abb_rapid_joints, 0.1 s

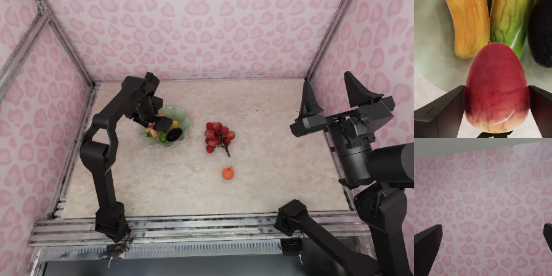R joints -28 33 76 -20 12 -5, 157 -263 570, 90 23 38, 25 -97 0, 86. L joints 32 116 101 -76 0 12, 370 196 118, 0 -1 -100, -46 -89 1, 45. Camera -170 -14 901, 53 -1 -85, -3 -100 0
T_ROB_R: MoveAbsJ [-27.7,33.3,76.3,-20.1,11.9,-5.0], vmax, fine, tool0;
T_ROB_R: g_MoveTo 86.0;
T_ROB_L: MoveAbsJ [32.5,115.7,101.4,-75.7,0.2,11.5], vmax, fine, tool0;
T_ROB_L: g_MoveTo 45.1;

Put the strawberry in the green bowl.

T_ROB_L: MoveAbsJ [32.5,115.9,98.5,-72.6,0.2,13.5], vmax, fine, tool0;
T_ROB_L: g_MoveTo 27.4;
